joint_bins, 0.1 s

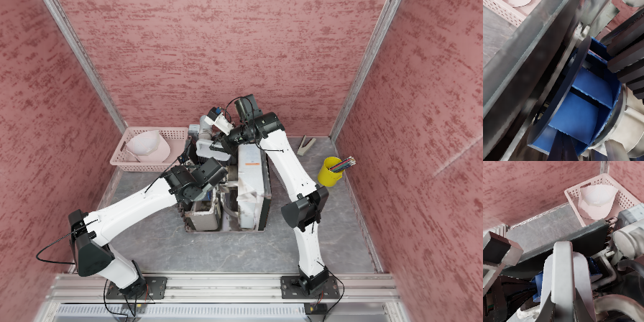R joints 28 120 142 -70 -42 -20, 381 30 332, 12 81 -57, 92 -30 -23, 15. L joints -52 92 89 -63 -35 -78, 301 77 227, 64 10 -76, 45 -85 27, 0. Camera -121 -68 885, 62 0 -79, 0 -100 0

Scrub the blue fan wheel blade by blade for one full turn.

128 121 110 139 128 128 0 128 128 128 128 128 128 0
